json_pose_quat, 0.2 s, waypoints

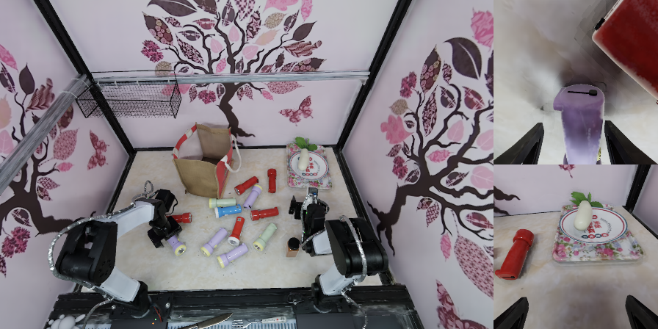R 360 -307 89, 94 -9 -34, -11 -99 -3, 93. L 232 258 26, -4 1 -100, 66 -75 -3, 63. Camera -128 -59 913, 64 0 -77, -2 -100 -1
{"right": {"position": [0.360, -0.307, 0.089], "rotation": [0.017, 0.816, -0.053, 0.576], "gripper": 0.093}, "left": {"position": [0.232, 0.258, 0.026], "rotation": [0.011, -0.936, -0.350, 0.019], "gripper": 0.063}}

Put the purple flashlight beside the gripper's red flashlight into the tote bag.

{"left": {"position": [0.243, 0.252, 0.014], "rotation": [-0.001, -0.938, -0.347, 0.000], "gripper": 0.058}}
